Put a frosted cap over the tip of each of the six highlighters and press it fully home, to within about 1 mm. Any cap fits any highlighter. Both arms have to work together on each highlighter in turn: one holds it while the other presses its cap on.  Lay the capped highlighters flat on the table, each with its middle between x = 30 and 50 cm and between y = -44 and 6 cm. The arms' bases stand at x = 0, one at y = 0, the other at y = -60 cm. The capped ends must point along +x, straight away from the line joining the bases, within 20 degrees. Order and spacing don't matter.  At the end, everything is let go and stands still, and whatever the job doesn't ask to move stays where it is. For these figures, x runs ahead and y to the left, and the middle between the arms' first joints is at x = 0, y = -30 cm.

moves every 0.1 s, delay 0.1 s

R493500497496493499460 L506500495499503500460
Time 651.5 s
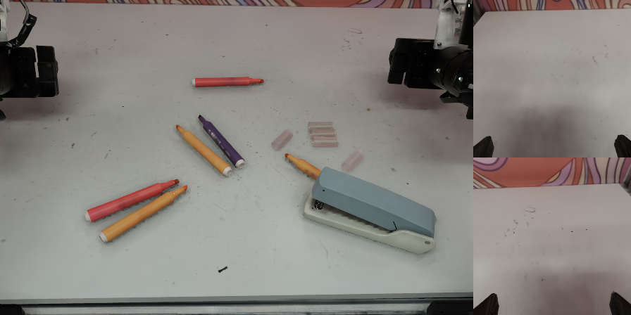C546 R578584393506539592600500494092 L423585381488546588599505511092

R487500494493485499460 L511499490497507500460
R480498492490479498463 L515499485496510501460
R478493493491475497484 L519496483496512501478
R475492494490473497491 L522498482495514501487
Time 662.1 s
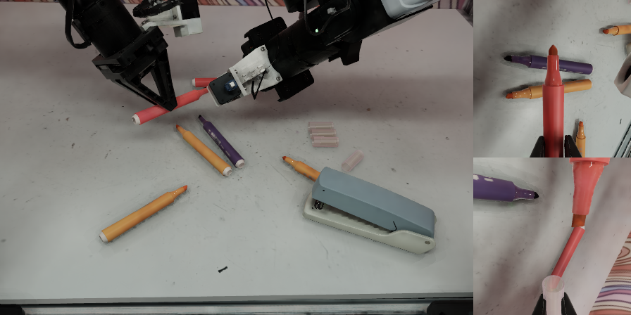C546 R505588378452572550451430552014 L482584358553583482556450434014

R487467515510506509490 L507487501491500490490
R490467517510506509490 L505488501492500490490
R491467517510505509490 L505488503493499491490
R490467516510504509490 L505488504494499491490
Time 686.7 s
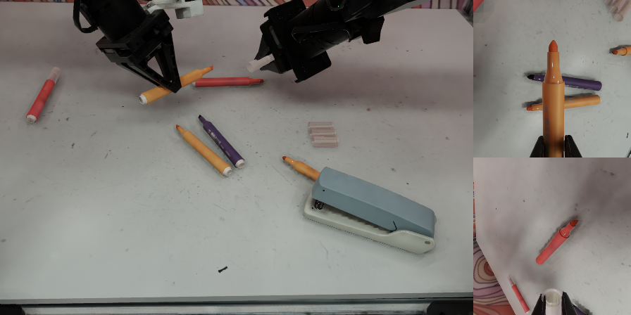C546 R511583385451570552545572446014 L482582365551585491561456434014

R484487502508502505490 L505491491494502495490
R487489501507502503490 L505492492495501495490
R490491501506502503490 L505492493496501495490
R492492501506502502490 L505492495496501495490
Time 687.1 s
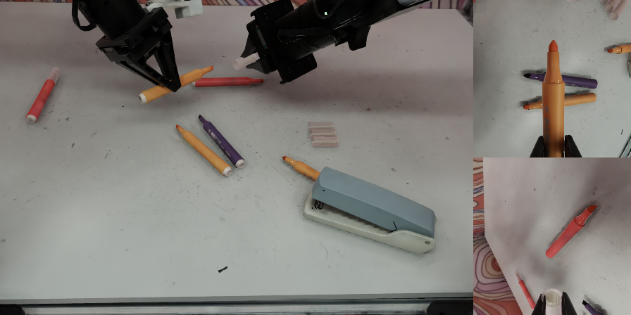C546 R507582383450568554544574448014 L482581364552584488560454434014

R492492501506502503490 L504493496497501496490
R492492500505502502490 L503494498498501497490
R493491501505502503490 L501498499
R495490503505502503490
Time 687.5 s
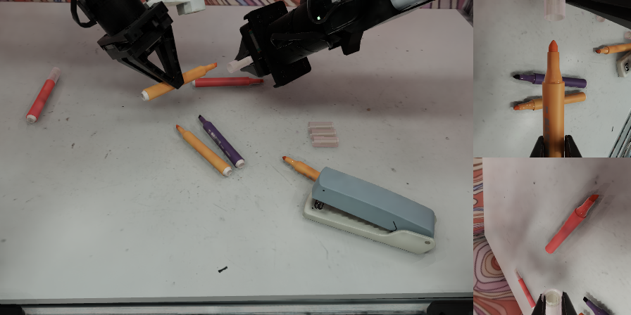C546 R505582382450567554543574448014 L484579362556582485557450435014

R497490505506502502490
R498490505506502502490
R498490505506502502490
R498490505505501503490
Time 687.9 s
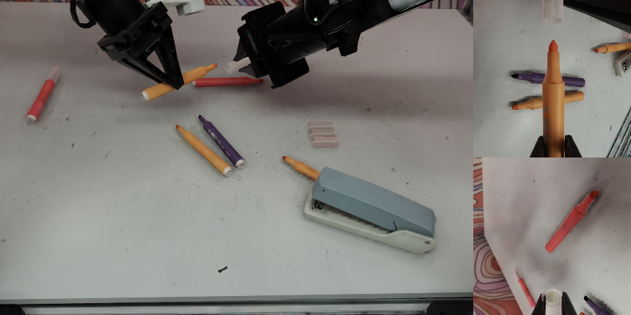C546 R505582382450567555543574448014 L483579362556582485557449435014

R498491505505501503490
R498491504504501502490
R499493503503501501490
R499494501
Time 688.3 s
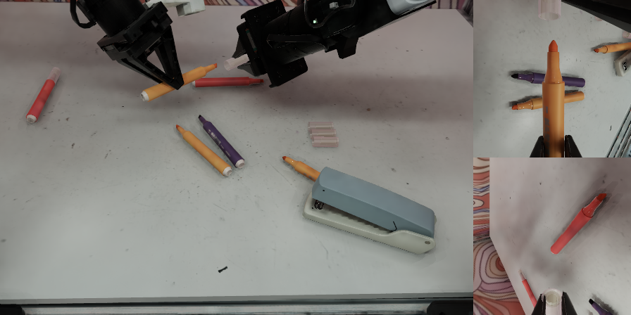C546 R504581383450565557542576450014 L483579362556582485557449435014

R500496500
R500496500
R500497500
R500497500
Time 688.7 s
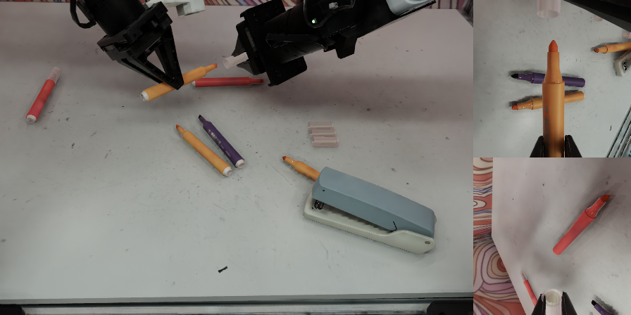C546 R504580383450564558541577451014 L483579362556582485557449435014

R500498500
hold
hold
hold
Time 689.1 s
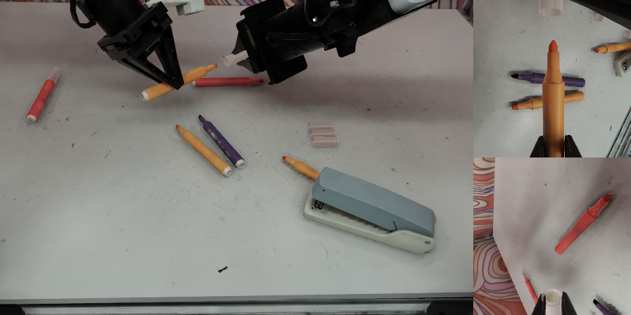C546 R504580383450564559541577451014 L483579362556582485557449435014

hold
R496499496500498500490
R491498493500497500490
R490499492500497500490
R490499492500497500490
R493500493500497500490
R493500494
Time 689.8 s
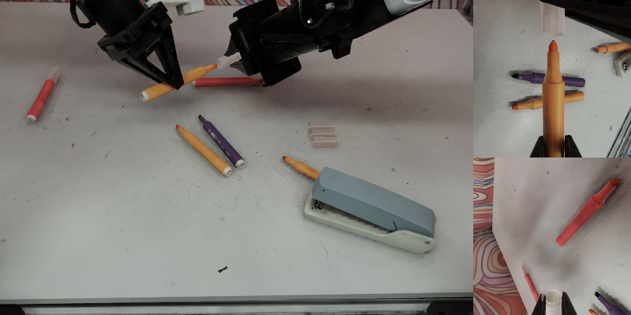C546 R501579381448563557542577453014 L483579362556582485557449435014

R491501491498498501490
R489501489497499502490
R486501487497499502490
R485501486498499502490
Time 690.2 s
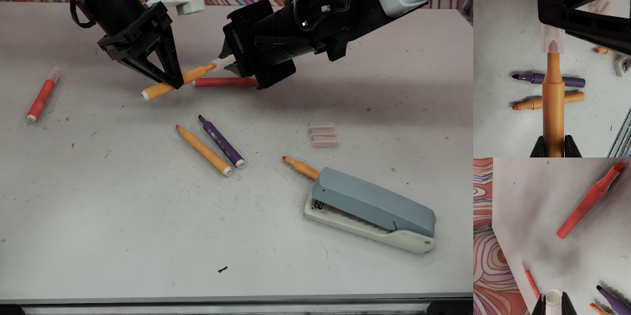C546 R498579378447563556542577452014 L483579362556582485557449435014

R488501489
R488501489498497501490
R489502490498497501490
R488501490498496502490
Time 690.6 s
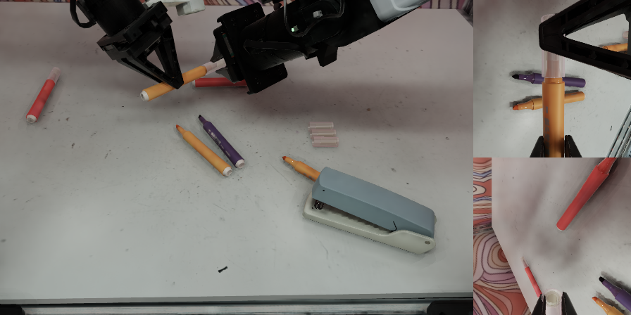C546 R496579376448563557541577451014 L483579362556582485557449435014

R488501489498496502490
R486501488498495502490
R484501487498495502490
R482501486498494503490
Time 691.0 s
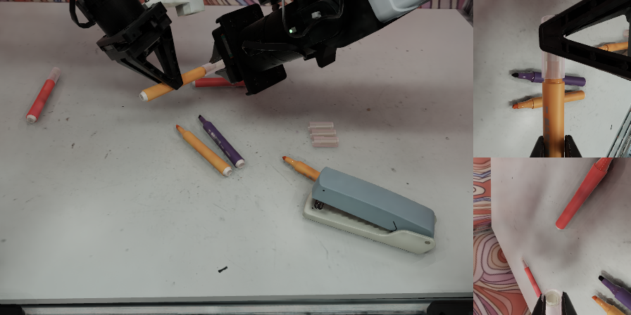C546 R496580376448564557541577451014 L483580362555582484557450435014

R483501486498494503490
R483501487498494503490 L501499502
R483500487498493503490 L501499502
R483500487498493503490 L501499502
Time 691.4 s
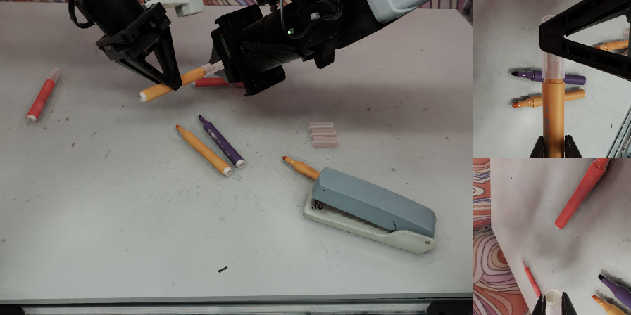C546 R496580376449564557540577450014 L483580362555582484557449435014

R483501487498493503490 L502499502
R483500488498493503490 L502499502
R484500488498494503490 L502499503
R485500489498494502490 L501499504
R486500491499494502490 L502499505
R488500492499494502490 L502499505
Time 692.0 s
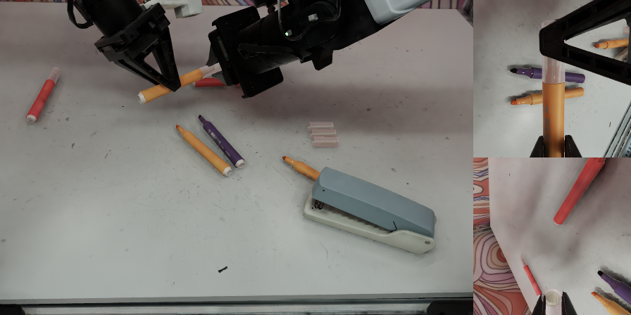C546 R495580374448564556540577450014 L482580361555582483557449436014

R488499493499494502490 L502499506503499499490
R489499493499494502490 L502499506503499499490
R489499493499494502490 L503499506503499499490
R489499493499494502490 L503499506503499499490
R489499493499494502490 L502499506503499499490
R489499494499494502490 L502499506503499499490
R489499494499494502490 L502499506503499499490
R489499494499494502490 L502499506503499499490
R489499494499495502490 L502499507503499499490
R489499494499495502490 L502499507503499499490
R495499498500496501490 L502499506503499499490
R501498503501498500490 L503499507504499499490
R504499505 L503499507503499499490
R506498507502499499490 L502499507503499499490
R507499507502499499519 L502499507503499499490
R508499508502499499519 L502499506504499499490
R521495510501499499516 L493502509505495501490
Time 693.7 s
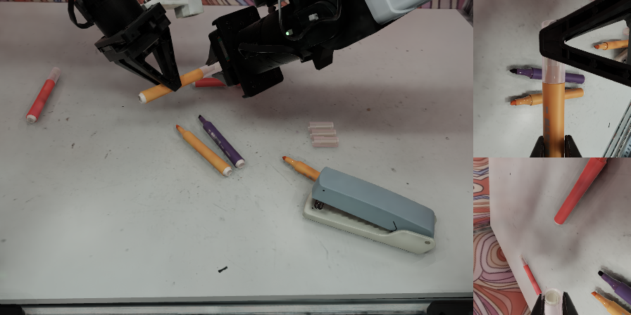C546 R492579373443563553541577451031 L484579364556582488558450435014

R543493520501504496500 L479506501503491505490
R557492526501507494500 L472509495501490508490
R564499521497505488500 L463507498502485510490
R564510512492502481500 L460504503505483511490
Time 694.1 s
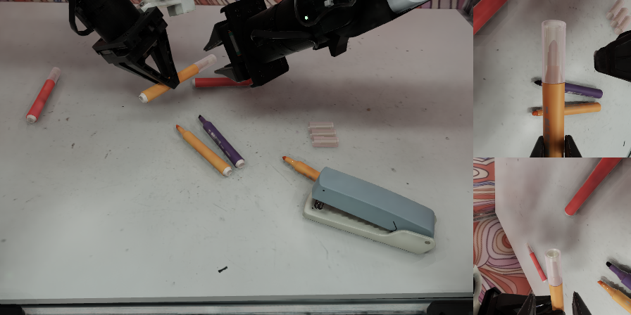C546 R498574376440561551540579454032 L479583368555584498566455440014

R561521503488498475500 L456506504505481513490
R560521501486496473500 L454509504505479514490
R560520499486495471500 L454510505504479515490
R563524496486495469500 L453512505503478515490
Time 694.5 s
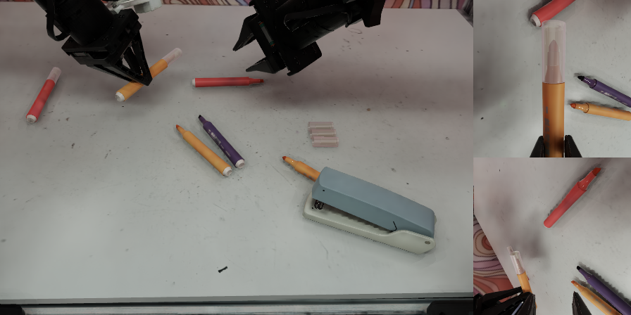C546 R508575376446574540556567451032 L468585372545588515582467453014

R564531493485494467491 L453511506503478516490
R566536490484494465491 L452511505502478516490
R568536490484494464495 L452511504501478517490
R570532490486493463500 L451511504501478517490
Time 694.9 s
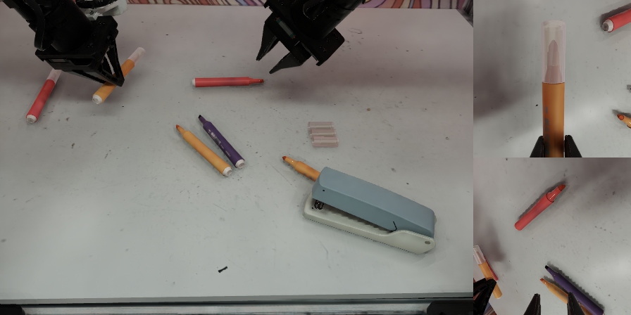C546 R516579374459587526574549454024 L456589377529591528594479472014

R572528491488493463500 L451511503500478517490
R573527490489493462500 L450512502499478518490
R563522492495473464500 L457516499497481516490
R553517494501454467500 L463522495495485514490
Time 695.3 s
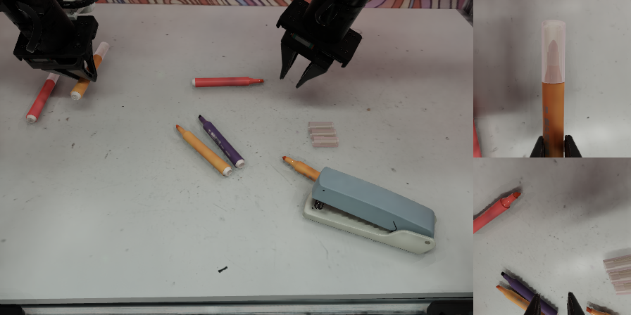C546 R525584372477596517589527464024 L444590383510592538599492493014

R545512497505438471500 L474531490493490511490
R541509499506432473500 L481536486492495508490
R539509500504448477500 L487529484493498506490
R538508501504446477500 L489519485493500505490
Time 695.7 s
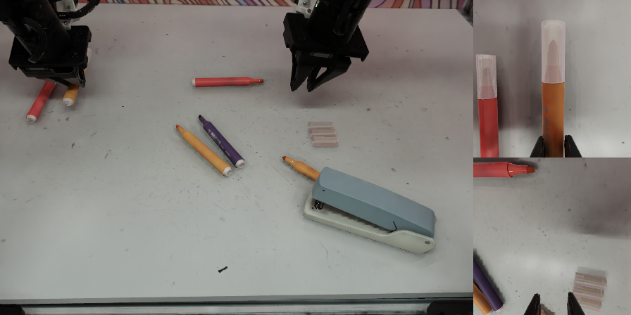C546 R527585371481597515597516519024 L440596384503593538600496501014

R537508501505441477500 L491511486494500505490
R537508501506432476500 L491509486494500505490
R536508501507427475500 L491510484493501505490
R536508501507424475500 L491511483493501505490
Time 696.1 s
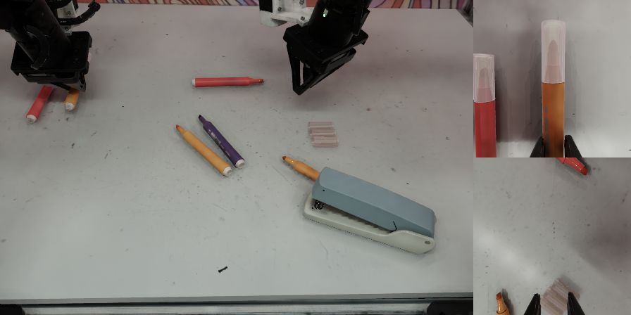C546 R528585371482597516568501573024 L440597384503592539600496502014

R536508501507423474500 L492511483492501504490
R536514500502445478500 L494509485493501504490
R536518499498468481500 L496506489495501503490
R536522498494486483500 L498503493497501502490
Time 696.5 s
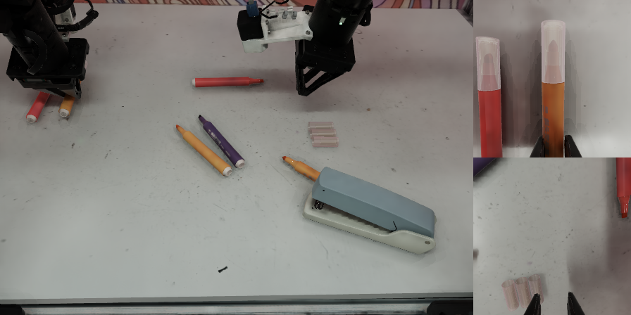C546 R528586371482597515501485599024 L438599381499594534600500503014

R537522497493496484500 L500502496
R537520498493501485500
R537518498493503486500
R536518498493504486500
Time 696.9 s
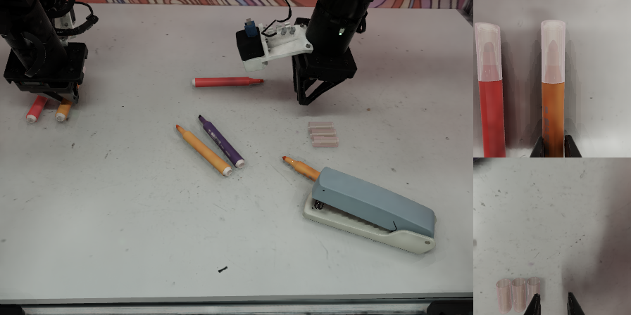C546 R528590370485598512493487599024 L437600380498595532600501502014

R536518498493505486500
R536515498494505487500
R536511499495506488500
R536509499495506488500
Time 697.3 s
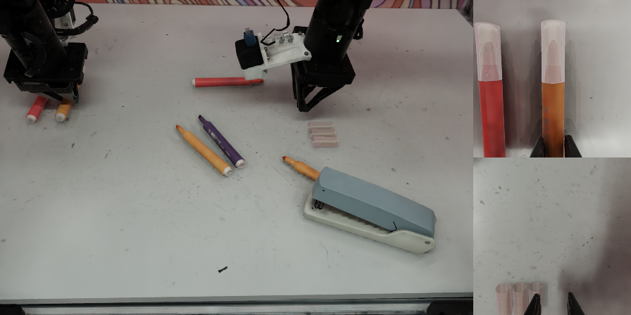C546 R528592370486599510492489599024 L437600380498595532600501502014

R536509499495506488500
R535509499495506488500
R535509499495506488500
R532508498495505489500
R523505495496502491500
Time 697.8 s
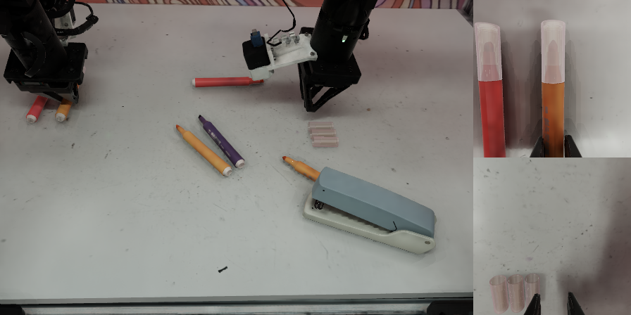C546 R534593371491599508496491600024 L437600380498595532600501502014

R513502494497500493500
R506500495498500496500
R502500497
hold
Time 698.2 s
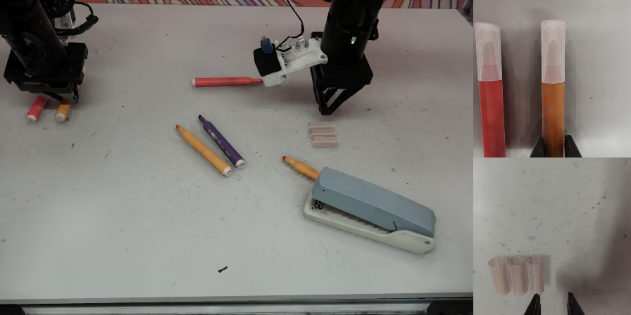C546 R537594370497600507496493600024 L437600380498595532600501502014

hold
hold
hold
R500506499499500500507
R500510498498500499507
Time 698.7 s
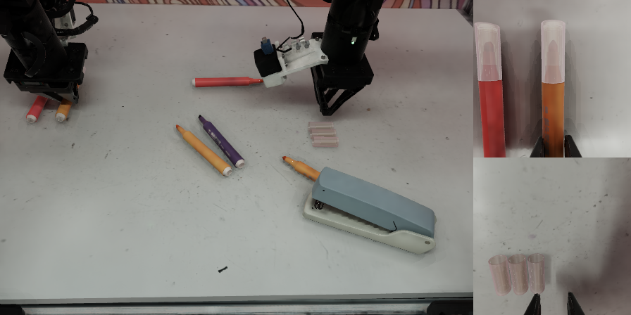C546 R538594370497600506496494600026 L437600380498595532600501502014

R500511498497500499505
R501511497497500499500
R501509498
R500508498498500500500
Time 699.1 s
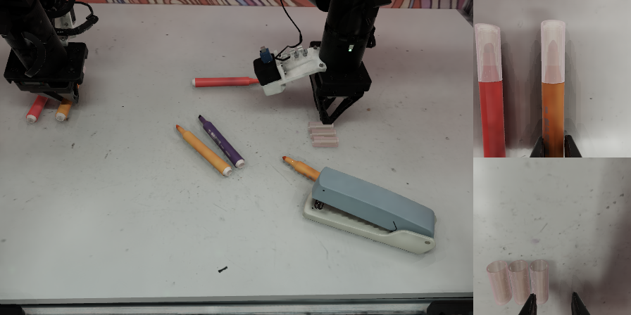C546 R538597369499600503496497600030 L437600380499594533600501502014

R500508497498500499500
R500509497497500499500
R501509497
R501510497
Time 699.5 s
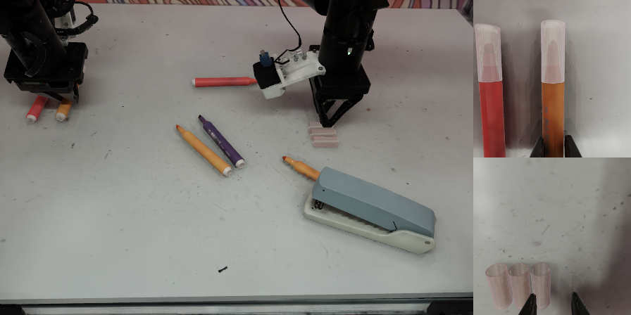C546 R538598369500600501496498600030 L437600380499594533600501502015

R501511496497500499500
R501511496
R501511497
R500505499
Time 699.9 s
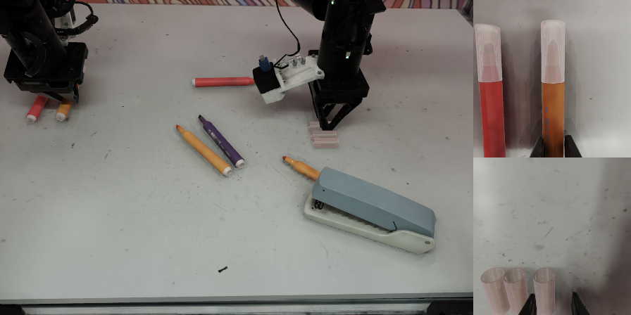C546 R538601368501600499496501600030 L437600380499594533600501502015

hold
hold
hold
hold
R500501497500500501490 L500499500500500500519
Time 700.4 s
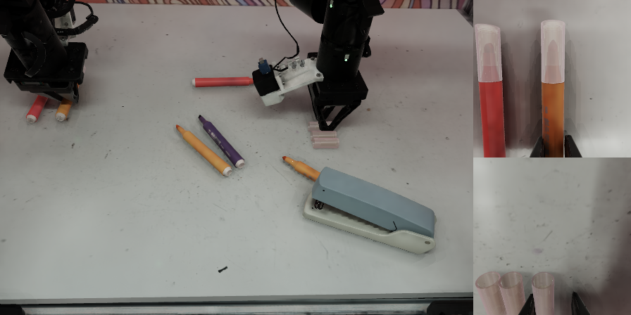C546 R538601369501600499496501600030 L437600380499594533600501502015

R500502494500500501490 L500499500500500500519
R500502493500500500494 L500492500500500500517
R501501493 L500485500
R501501493499500500478 L506475502500504500500
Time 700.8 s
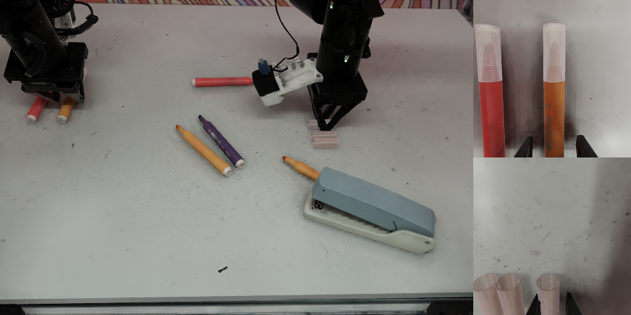C546 R538601369500600500496500600021 L437600380499595533600501502033

R501501493499500500478 L511467503500508500500
R502501492498500500486 L521467504501515500500
R501501492498500500486 L531470503501522501500
R501490492498500500486 L538474502501527501505
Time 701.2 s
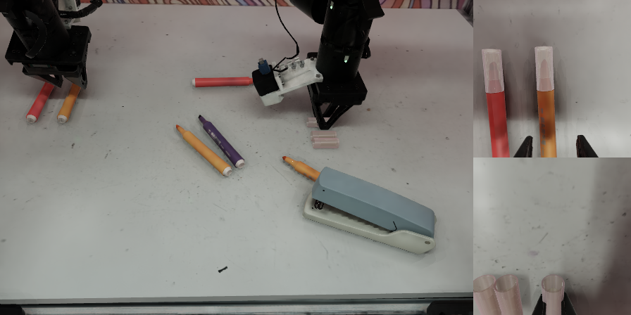C546 R538601369500600501496499600014 L441593383500594533600502493033

R501479493 L540477503501529501505
R498467495500499500490 L540483504501530501500
R492456503504497501490 L539490503500530501500
R482448512511494502490 L537498501498528501500
